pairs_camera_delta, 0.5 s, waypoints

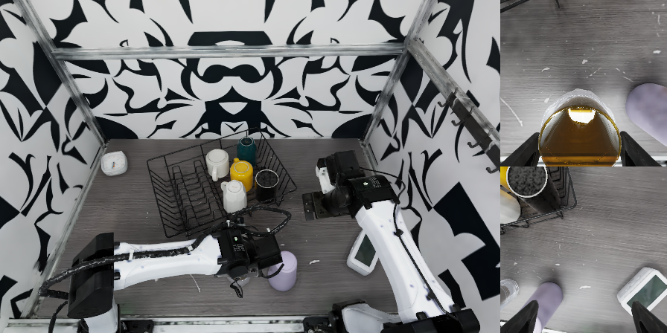R 198 109 755, -7 26 96, 98 -14 11, 94. L -31 270 775, -1 34 94, 100 0 1, 72. Camera 889, 0 -63 -78

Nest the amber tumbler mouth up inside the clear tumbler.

R: grip=+1 | L: position x=-4 y=+7 z=+7 rotation rx=+0.0 ry=+0.2 rz=+0.2 grip=-41
